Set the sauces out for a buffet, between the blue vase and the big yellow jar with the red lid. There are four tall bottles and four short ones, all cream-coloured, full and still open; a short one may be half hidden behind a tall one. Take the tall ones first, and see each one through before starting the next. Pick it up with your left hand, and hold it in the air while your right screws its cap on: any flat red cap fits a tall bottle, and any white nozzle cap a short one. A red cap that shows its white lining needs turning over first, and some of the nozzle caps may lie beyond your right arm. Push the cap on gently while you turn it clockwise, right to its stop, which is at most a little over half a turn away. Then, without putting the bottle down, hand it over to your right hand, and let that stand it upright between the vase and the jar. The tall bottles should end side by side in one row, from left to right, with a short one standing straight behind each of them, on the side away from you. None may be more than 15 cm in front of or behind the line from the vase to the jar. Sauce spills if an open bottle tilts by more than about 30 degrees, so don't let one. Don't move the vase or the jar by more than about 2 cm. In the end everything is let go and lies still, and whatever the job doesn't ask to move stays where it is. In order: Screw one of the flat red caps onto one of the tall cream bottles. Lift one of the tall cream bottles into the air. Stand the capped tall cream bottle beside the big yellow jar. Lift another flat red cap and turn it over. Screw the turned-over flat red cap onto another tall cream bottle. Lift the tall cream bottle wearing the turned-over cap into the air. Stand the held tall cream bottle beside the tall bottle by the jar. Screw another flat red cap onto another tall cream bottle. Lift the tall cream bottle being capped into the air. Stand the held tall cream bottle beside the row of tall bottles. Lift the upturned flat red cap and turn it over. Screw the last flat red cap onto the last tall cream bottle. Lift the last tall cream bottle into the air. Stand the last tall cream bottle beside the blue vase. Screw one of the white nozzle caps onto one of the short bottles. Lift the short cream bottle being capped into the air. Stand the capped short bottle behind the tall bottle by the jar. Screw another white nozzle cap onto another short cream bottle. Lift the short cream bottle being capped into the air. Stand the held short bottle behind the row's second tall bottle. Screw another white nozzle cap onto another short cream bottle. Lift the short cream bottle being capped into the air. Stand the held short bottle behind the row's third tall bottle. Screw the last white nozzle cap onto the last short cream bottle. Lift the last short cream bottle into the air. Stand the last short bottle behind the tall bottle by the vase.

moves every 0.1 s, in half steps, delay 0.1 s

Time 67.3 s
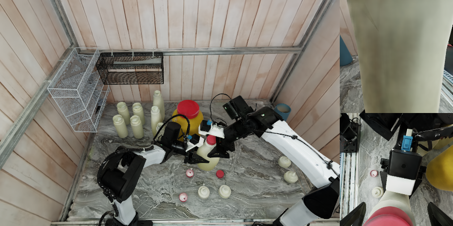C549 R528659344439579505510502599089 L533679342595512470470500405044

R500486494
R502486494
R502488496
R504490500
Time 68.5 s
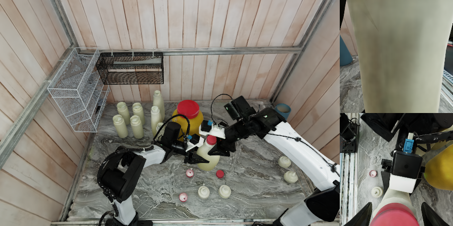C549 R529658343439579508511499599061 L533679342595512470470500405044

R500502500500500500460
R500502500500500500460
R500502500500500500460
R500502500500500500461
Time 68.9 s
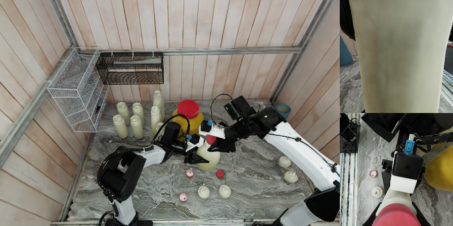C549 R528657343439579508511499599039 L533679342595512471470500404044

R500502500500500500462
R500502500500500500462
R492482502504498508490 L498520500492496506490
R486460505511496516490 L496538500487494513490
R480440507517494523490 L494558500479490519490
R474420507523492529490 L492578498473488523490
R470406507526492535490 L490590498467486528540
R466392508530490539490 L488604497464484534540
R464382508532490543490 L488612497460484536540
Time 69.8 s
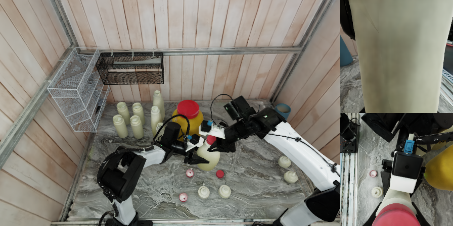C549 R529658343439579508511499599039 L533679342595512471470501404064

R462372508536488546490 L486624495454482540510
R480364505534492544490 L480620493454482540505
R500356500534496540490 L476618493452484540500
R530328533540524544490 L472610495456486538500
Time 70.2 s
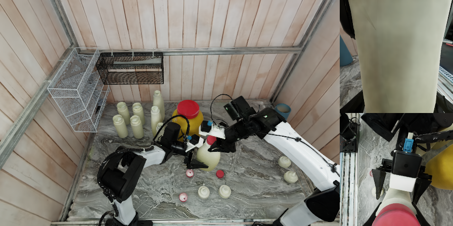C549 R529658343440579507511500599039 L532679342595512471471500404089

R555298567548554546490 L468600498458486536500
R573286611554586549490 L468590498461488532500
R581286640558608549490 L470580497465488530500
R582296656562622549490 L468574492463492528500
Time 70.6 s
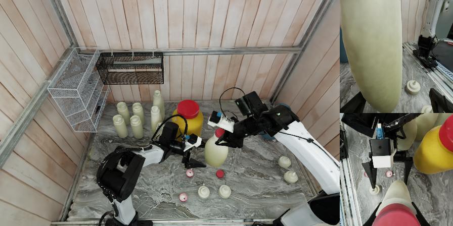C549 R539652349445580524543503590039 L530680345596513474473501404090

R593300682568634547490 L467570486461494526500
R579310690574632546490 L469562489465492524500
R557320685575622550490 L470556493469490522500
R499340682573596557490 L472554495471490521500
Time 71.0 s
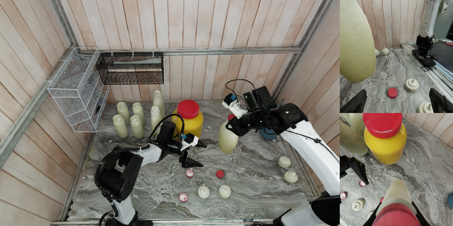C549 R554650366471580553584494554039 L527679344595512472472500404090

R449352679573574563490 L472556497471490521500
R410358663575548562490 L472558497469490522500
R389350645579532566490 L472556499469490522500
R409340616581522560490 L474552499469490522500
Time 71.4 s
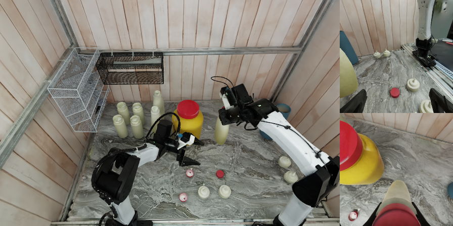C549 R549660383489579560597496524039 L524677345596510472472505404090

R441328599581518554490 L474550499469490520500
R472326583580516546490 L474548499469490520500
R488342575574516540490 L474550501469490520500
R495350568570514537490 L476550501469490520500
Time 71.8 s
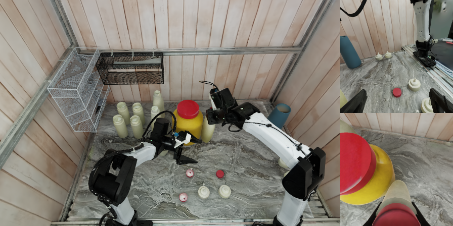C549 R539667389484575564598503521038 L521674346596508473472510405090

R493342564568512537490 L476550501469490520500
R491326568572512537490 L478550499467490520500
R489316573574512538490 L478550501467488520500
R490310575574512538490 L482552501467488520500
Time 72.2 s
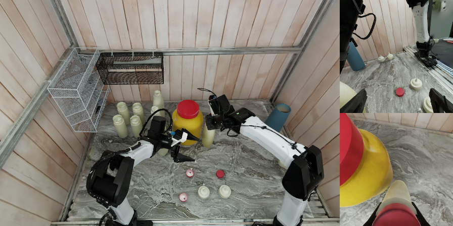C549 R540676388487578561598501520038 L518671347596506473472515405090

R489310571572512537490 L486554501467488520500
R495326564566512533490 L490558500465490520500
R497344558557512529490 L492560500465490520500
R500372550547510524490 L492562502465490520500
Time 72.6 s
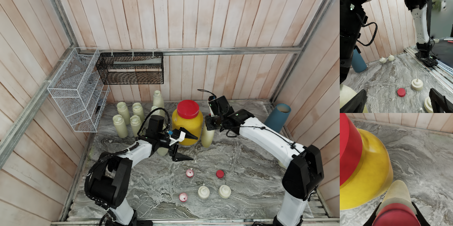C549 R540677388486578561598501520038 L517669347596505473473517405090

R502396544539510518490 L494562502465488522500
R504426536529508513490 L494564502465488522500
R505454530520506509490 L496564502463488522500
R509482520510506504490 L496564502463488522500
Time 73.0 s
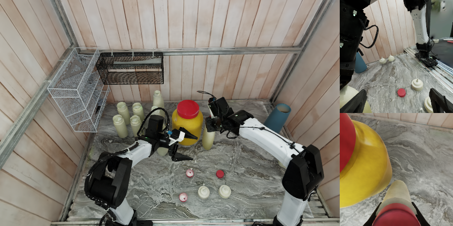C549 R540679387487579560598501520038 L517669347596505473473518405090

R512510507500504500490 L496564502463488522500
R512508509 L496564500465490522500
R512508509 L496558498465492520500
R512506509 L496546496471494515500
R512506509 L496528492481496511500
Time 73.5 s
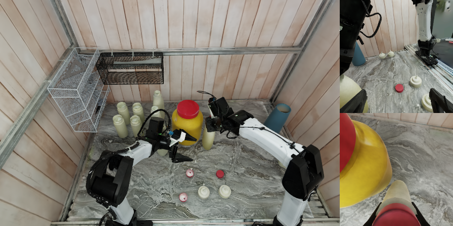C549 R540679387487579560598501520038 L517675348597509477476506403090

R512506509 L498512492486498507500
R512506509 L498504494492500502500
R510506510 L500498496
R510508508 L500496498
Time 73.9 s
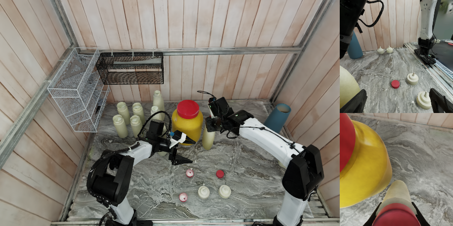C549 R541679387487579560598501520038 L516677347597511477477500403090

R508506508 L500496498
R508506506 L500496498
R506506506 L500496498
R506506504 L500496498
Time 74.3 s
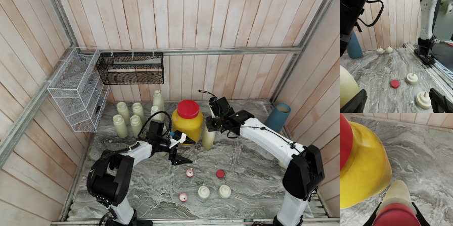C549 R541679388487579560598502519038 L516678347597511477477500403090

R506506504 L500494498
R504506504 L500496498
R504506502 L500494498
R504506502 L500494498
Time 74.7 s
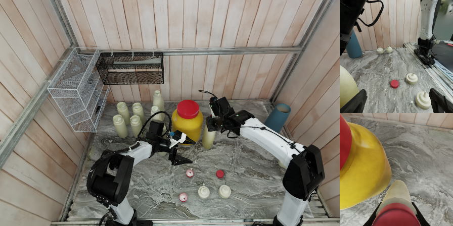C549 R541679388487579560598502519038 L516678347597511477477499403090

R504506502 L500494500
R504506502 L500494500
R504506502 L500494498
R504506502 L500496498
R504506502 L500496500
R504506502
R504506500
R504506500
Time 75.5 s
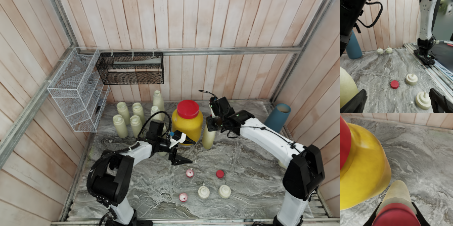C549 R541679388487578561598502519038 L516677347597510477477500403090

R504506500500500496524
R504506500500500496524
R504506500500500496522
R498504498
R498502496
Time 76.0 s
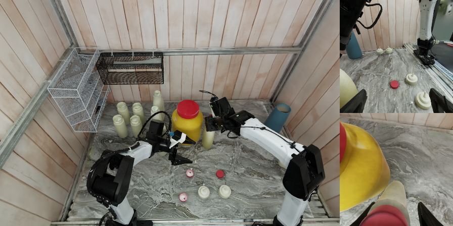C549 R542679389488578561598502518061 L516677347597510477477500403090

R498502496
R502496490496500496500 L500508500488496509500
R503490482494500494500 L500516502477492517500
R506470468494500494500 L502530502459482532500
R510450455494500494500 L504540504448474547500
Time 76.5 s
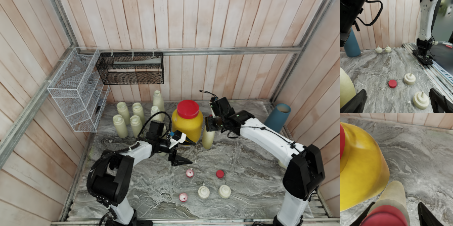C549 R543679389489579561598501517061 L516678347597512477478493403090

R496418450496500510500 L504548504443468561500
R481386445501500526500 L502552504441466569500
R470368423507502564500 L500554500444464575500
R463362402509504598500 L494560496446462579500
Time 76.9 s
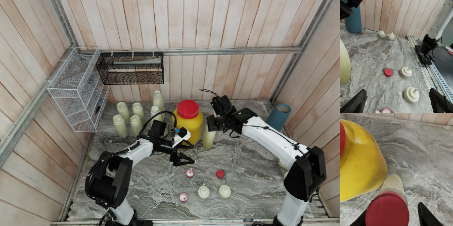C549 R544675385489580558599502515061 L517683347594530484494466406090

R464386384502498620500 L488564493454462584500
R455410388498490632500 L484562495462462586500
R447442404492480631500 L480562495472464589488
R440456411490470627500 L474566495478466591488
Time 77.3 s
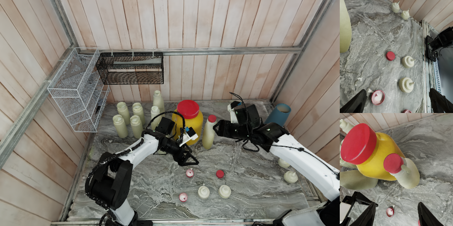C549 R546666365454565560585553508061 L518688346578561488526451417086

R440458413490460621500 L470572497484468593483
R446452411493454614500 L464580498489468597489
R453448402499448604500 L460584498497472598485
R461448394503442594500 L458580498505476598490
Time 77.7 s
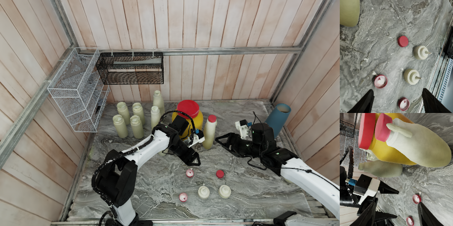C549 R544674355426545550553585502061 L518694345554584491548460422067

R469454391504442578500 L462580502512480592492
R479460393505444566500 L468580504516484585500
R483462405506450550500 L472578505515490567500
R490468416508456540500 L476574505513494553500
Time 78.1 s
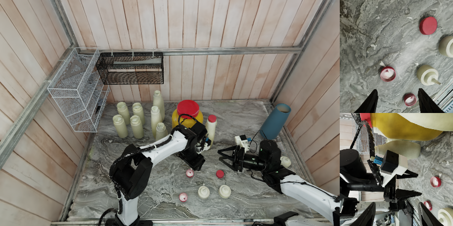C549 R543679341408518534518598498061 L519706343517599497563487423057

R489470436507464528500 L472556505510494538500
R492476448507470518500 L474540507507494528500
R490470462511476512500 L478524507505496520500
R493470470510480510500 L480522505505496518500
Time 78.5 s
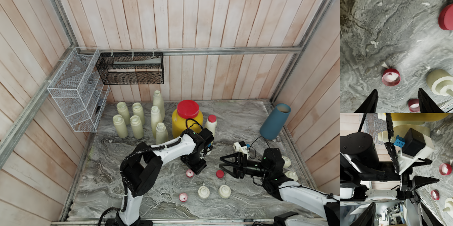C549 R542679336404510526510600498061 L517711343508600499564494424057

R493476474508482508500 L482522503503498516500
R493480474508484506500 L482522503503498516500
R493484474506484506500 L482520503503498516500
R493484474506484504500 L482520501503498516500
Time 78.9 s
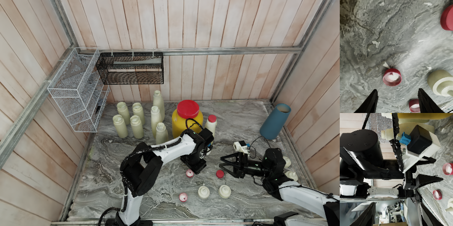C549 R542678336403508525508600499061 L517711344507600499565495424057

R493484478506486504500 L484518501503498514500
R495488484504490502500 L488510499500498510500
R496488490504494502500 L492504498500500506500
R498492496 L494500498
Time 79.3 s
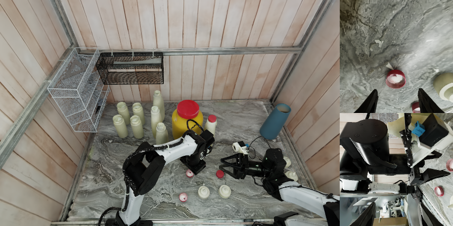C549 R542677334402506520507600501061 L516713344502600501565499424057

R498494500
hold
hold
hold
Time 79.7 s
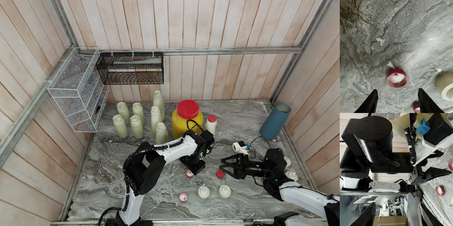C549 R542676333402506519506600503061 L515713344500600501565500424057

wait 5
L502504500
L502508502502500496500
L500520500
L494532496
L492540494
L494542496
L498536500502498496500
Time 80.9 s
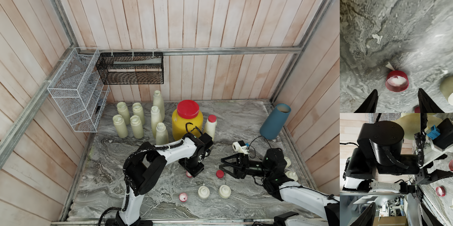C549 R542676333402506519506600503061 L513719343500600500565500424057

L500532502
L500524502500498498500
L498522500
L498518500
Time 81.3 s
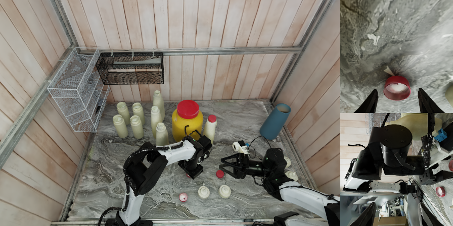C549 R542676333402506519506600503061 L513721343500600501565500424057

L498516500
L496514498
L496514498
L496512498
L496512498
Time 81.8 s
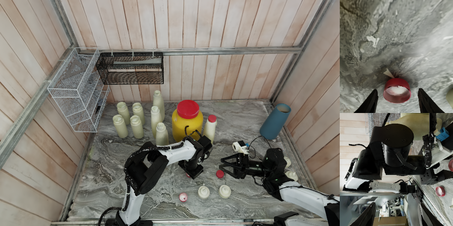C549 R542676333402506519506600502061 L514722343501600501565500424057

L496510498
L498508498
hold
hold
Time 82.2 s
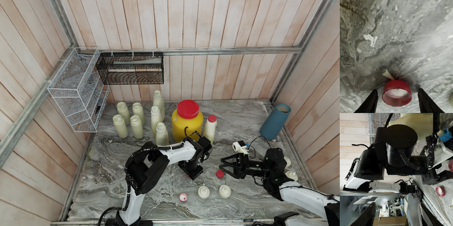C549 R542676333402506519506600502061 L513723342500600501565500424057

hold
hold
L498500500500500500460
L498500500500500500460
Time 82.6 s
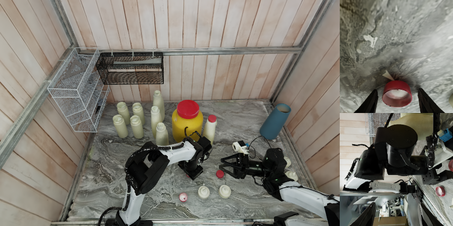C549 R542676333402506519506600502061 L513723343500600501565500424039

L498500500500500500462
L500498500500500500464
L502498500500500500464
L500498500500500500464
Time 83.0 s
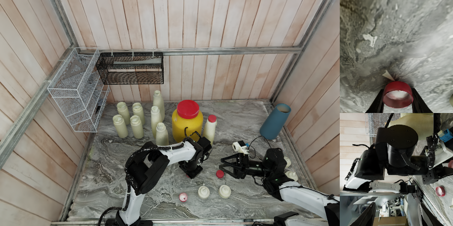C549 R542676333402506519506600502061 L513724342500600501565500424038

R500500498 L494480492498500504490
R498500498 L485464487494500508490
R496500494500496500500 L514416499499500486490
R492502494 L549370516508498462490
R490502492500494500500 L563342515520496425490
R488502491 L561328509527494399490
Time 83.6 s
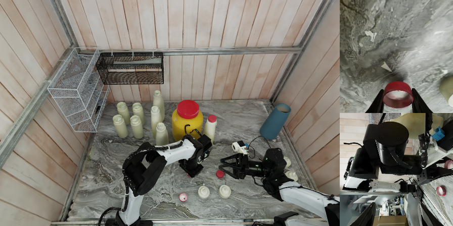C549 R541676332402506517506600503061 L516713342510599501566494425038

R490502492500494500500 L548350498527500389490
R490504492 L552374496529506386490
R490504494500496500500 L560398497531516392490
R488504493500494500500 L562402497535524394490
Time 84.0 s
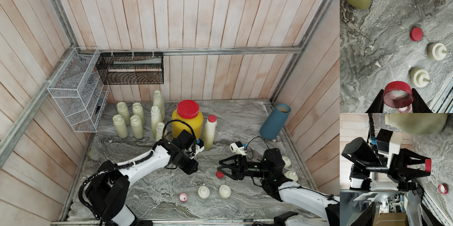C549 R539676330401505514506600503061 L517699338555583511560470426038

R488504495 L560396499541528400490
R488502495500496500500 L554390497549532402490
R490500494500496500500 L548386494556534409490
R490500496500496500500 L539382488560534413490
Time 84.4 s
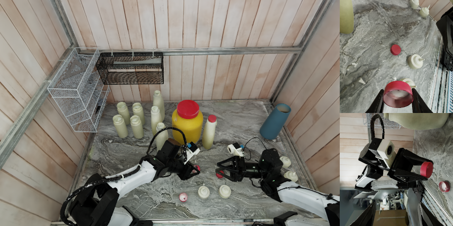C549 R537676329401506511506600503061 L520696335583555511539459418038

R490502496500496500500 L531378484566534421490
R488504495500496500500 L523378479568534425490
R488506495500496500500 L515380475573532430490
R488504495500496500500 L509388472573530434490
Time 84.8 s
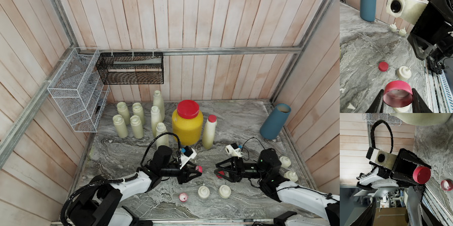C549 R535676327401506508506600503061 L522690332595530509519466408038

R490502496500496500500 L502404468567526443490
R490500496 L498414466564522449490
R492500498502496500500 L497420470558518455490
R492502498 L495430476552514461490
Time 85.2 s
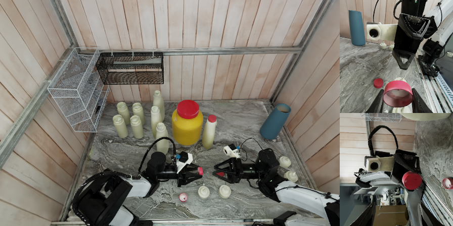C549 R533676326400506505506600503061 L522684327600506501502486401038

R494504500 L495440484541510470490
R496504500 L495450488533506478490
R498506502 L496456490525504483490
R498506504 L496464494519502487490
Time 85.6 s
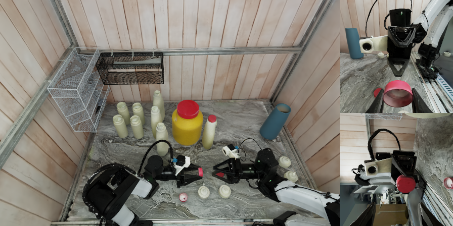C549 R533676325400506504506600503061 L522681326600499498498495400038

R498506504 L498470496517502489490
R498506504 L498472498516502489490
L498472498516502491490
L498476498512500491490
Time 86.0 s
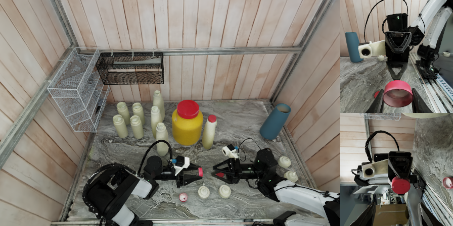C549 R533677326400507504507600502061 L522679325600496497497499400038

L500482500510500494490
L500486500508500496490
L500492500
hold
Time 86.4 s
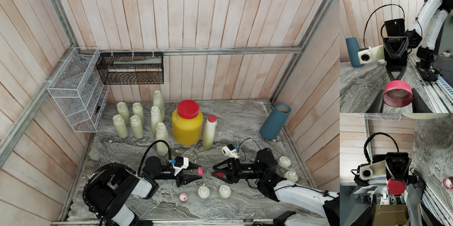C549 R533677326400506505506600503061 L522678325600494496496503400038

hold
hold
hold
hold
hold
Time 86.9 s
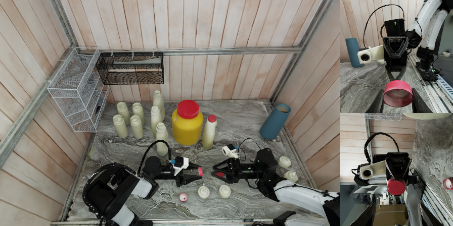C549 R533676326400506505506600503061 L522677325600494496496503400038

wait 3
R494500502
R488498505500504502500
R474496503
R462492504
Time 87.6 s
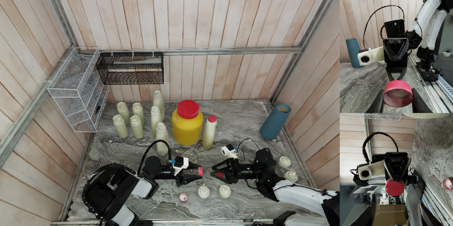C549 R531677326400506504506600503061 L522677325600494496496504400038

R456494504
R452492506
R460494508498504502500
R466494508
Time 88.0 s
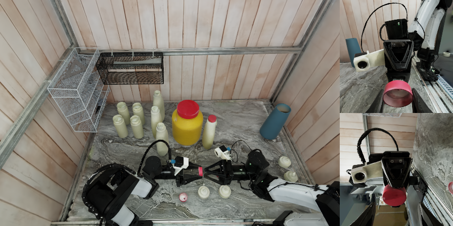C549 R523678324400507503507600504061 L522677325600494496496504400038

R478494509
R486494507
R494492506
R496492506
